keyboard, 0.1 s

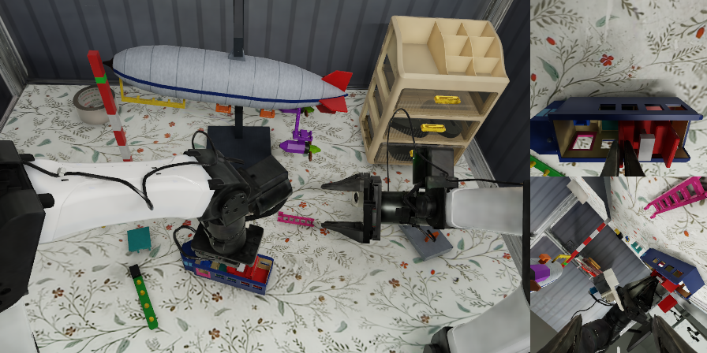R 141 576 403, -96 22 16, 5 73 -68, 61. L -28 634 328, 3 99 12, 96 0 -28, 3. Camera 696, 4 78 63, 100 -5 0

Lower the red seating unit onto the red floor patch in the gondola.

L> d3 k1 x3
